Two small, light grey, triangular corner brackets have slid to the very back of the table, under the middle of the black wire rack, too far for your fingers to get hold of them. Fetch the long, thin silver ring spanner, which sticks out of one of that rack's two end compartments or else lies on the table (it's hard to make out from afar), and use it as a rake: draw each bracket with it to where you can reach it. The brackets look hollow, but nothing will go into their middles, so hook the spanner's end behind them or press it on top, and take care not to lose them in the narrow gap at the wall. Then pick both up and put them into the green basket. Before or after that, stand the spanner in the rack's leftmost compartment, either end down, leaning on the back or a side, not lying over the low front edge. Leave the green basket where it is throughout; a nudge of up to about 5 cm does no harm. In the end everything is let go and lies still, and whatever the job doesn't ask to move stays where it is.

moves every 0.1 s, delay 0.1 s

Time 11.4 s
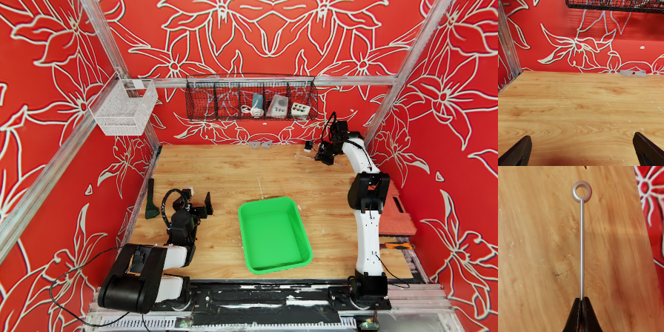C550 R581699428467587536526472592004 L447685369499514599600495502093

R500510500
R500510500
R500510500
R500507500
R500503500
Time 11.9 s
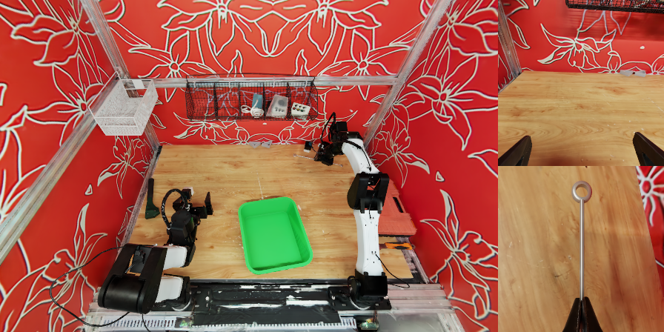C550 R581701429466588535526473593004 L447685369499514599600495502093

hold
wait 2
R492484502503505506498 L508497505500503494500
R484469504506510512498 L515494510500507489500
R468464506506520523498 L530489520499513478500
R455451510508529532498 L542483527499518470500
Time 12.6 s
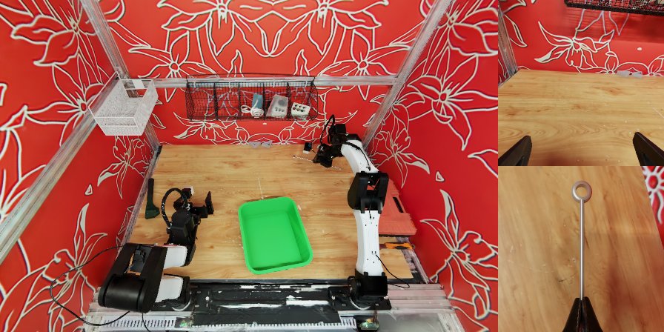C550 R579704427464587534533478592004 L449685371502514599600490499093

R441442515508533541498 L550482529497522465500
R434440518507535547498 L553484527495524462500
R434441515503533551498 L554487523492525461500
R437444510498531554498 L556488521489527461500
R439445505493526556498 L556486517487527462500
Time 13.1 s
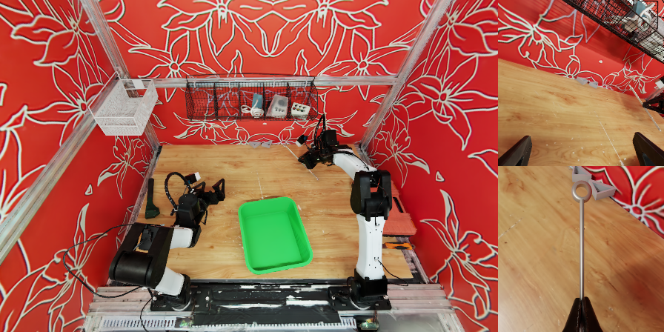C550 R558698426445569548570506571004 L465680382531512594584451478093

R440443501490523558498 L555485515485527462500
R441445495485517558498 L554488510482528464500
R442447489482513558498 L553493508479528466500
R445443483478508556498 L551495504477529468484
R448440477476504555498 L550495502475529470484
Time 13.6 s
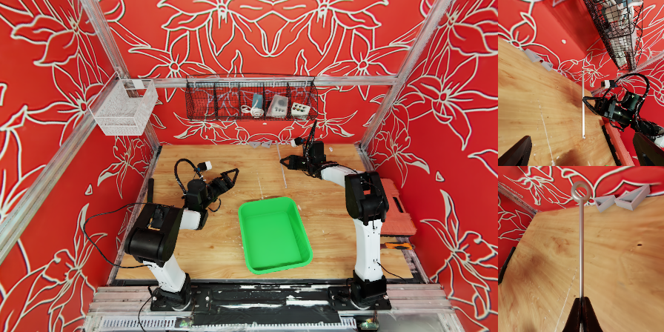C550 R535695421424542550563566540004 L484677389563507578545416471089

R453435473475499552498 L548496499474529472466
R458434468475495550498 L546496497472529474474
R468438472480494542498 L538498495475525479472
R476443475485494535498 L531497494479522483485
R487453485493497524498 L520497494487515489492
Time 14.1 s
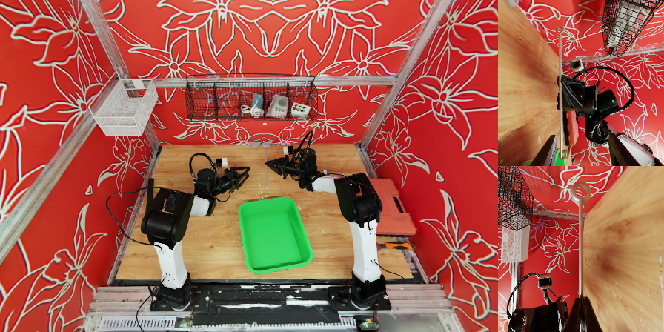C550 R517685410409513540517598505003 L500677391585504553509401492042

R495464491499499515498 L512496495493509493500
R500473496503501509498 L507495496497505496500
R501478498504501506498 L504494498500503497500
R501481498505502504498 L504495500501502498500
R501482498506502503498 L503495500
